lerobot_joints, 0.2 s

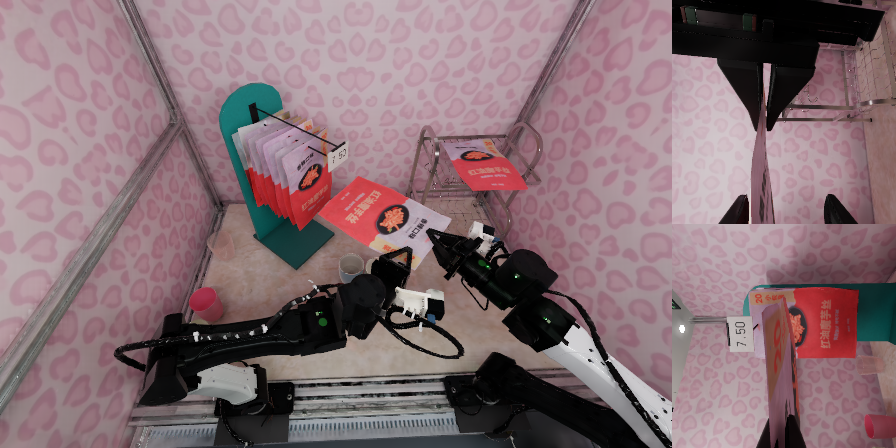R joints 37 39 44 -2 -1 90, 239 -130 386, 80 60 5, 4 3 -100, 4. L joints -78 72 60 9 -38 85, 188 -63 371, 77 -64 -6, -8 -1 -100, 43. Camera -145 95 870, 66 -2 -75, -3 -100 0
{"right_j1.pos": 36.7, "right_j2.pos": 38.9, "right_j3.pos": 44.4, "right_j4.pos": -2.1, "right_j5.pos": -0.6, "right_j6.pos": 89.7, "right_grip.pos": 4, "left_j1.pos": -77.8, "left_j2.pos": 71.7, "left_j3.pos": 60.2, "left_j4.pos": 8.7, "left_j5.pos": -37.6, "left_j6.pos": 85.2, "left_grip.pos": 46}

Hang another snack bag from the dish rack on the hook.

{"right_j1.pos": 36.7, "right_j2.pos": 38.9, "right_j3.pos": 44.4, "right_j4.pos": -2.2, "right_j5.pos": -0.6, "right_j6.pos": 89.7, "right_grip.pos": 2, "left_j1.pos": -75.7, "left_j2.pos": 73.7, "left_j3.pos": 63.0, "left_j4.pos": 10.7, "left_j5.pos": -35.0, "left_j6.pos": 88.9, "left_grip.pos": 47}
